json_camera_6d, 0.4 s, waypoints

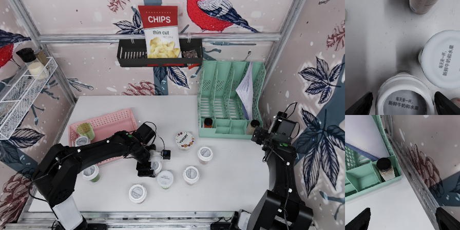R 414 93 819, 34 -8 94, 89 34 -29, 84. L -84 231 863, 38 60 70, -3 77 -64, 84. Camera 875, -1 -64 -76
{"right": {"position": [0.414, 0.093, 0.819], "rotation": [0.295, -0.938, -0.183, 0.894, 0.339, -0.294], "gripper": 0.084}, "left": {"position": [-0.084, 0.231, 0.863], "rotation": [0.923, -0.224, -0.313, -0.029, 0.769, -0.638], "gripper": 0.084}}

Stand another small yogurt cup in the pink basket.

{"right": {"position": [0.414, 0.093, 0.819], "rotation": [0.296, -0.937, -0.183, 0.893, 0.340, -0.295], "gripper": 0.085}, "left": {"position": [-0.084, 0.231, 0.863], "rotation": [0.923, -0.227, -0.311, -0.027, 0.768, -0.640], "gripper": 0.077}}
